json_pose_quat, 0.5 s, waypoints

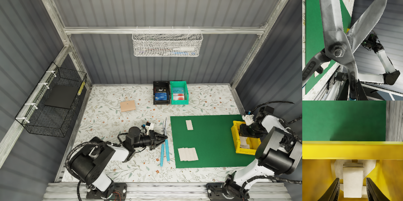R 287 -476 50, 17 -1 -99, -13 -99 -1, 41. L 233 2 128, 20 -97 -16, 20 -12 97, 13. Camera -108 61 900, 61 2 -79, 0 -100 -2
{"right": {"position": [0.287, -0.476, 0.050], "rotation": [0.001, 0.994, -0.065, 0.085], "gripper": 0.041}, "left": {"position": [0.233, 0.002, 0.128], "rotation": [0.648, 0.748, 0.143, 0.010], "gripper": 0.013}}

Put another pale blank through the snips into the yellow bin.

{"right": {"position": [0.297, -0.466, 0.120], "rotation": [0.006, 0.994, -0.064, 0.086], "gripper": 0.053}, "left": {"position": [0.232, 0.002, 0.128], "rotation": [0.647, 0.749, 0.143, 0.011], "gripper": 0.000}}
